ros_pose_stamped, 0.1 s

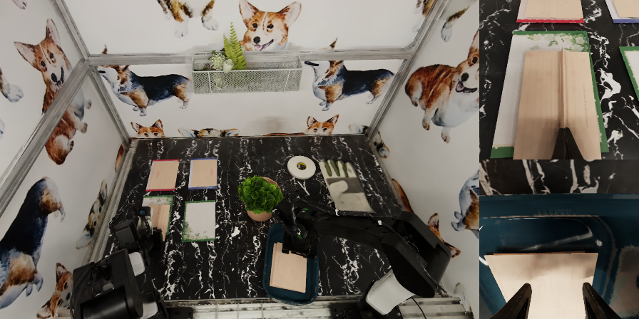R 184 -124 36, -2 -1 -100, -25 -97 1, 54. L 284 368 21, 75 -3 -67, -1 -100 2, 2. Camera -121 66 894, 64 -1 -77, -2 -100 -1
right_pose: {position: {x: 0.1841, y: -0.1244, z: 0.0364}, orientation: {x: 0.992, y: -0.124, z: -0.009, w: 0.006}}
right_gripper: {position: 0.0538}
left_pose: {position: {x: 0.2836, y: 0.3679, z: 0.0205}, orientation: {x: 0.913, y: -0.002, z: 0.408, w: 0.014}}
left_gripper: {position: 0.0020}

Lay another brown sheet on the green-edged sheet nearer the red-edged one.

right_pose: {position: {x: 0.1875, y: -0.1233, z: 0.0161}, orientation: {x: 0.993, y: -0.119, z: -0.006, w: 0.004}}
left_pose: {position: {x: 0.2887, y: 0.3727, z: 0.0187}, orientation: {x: 0.909, y: 0.008, z: 0.416, w: 0.000}}
left_gripper: {position: 0.0000}
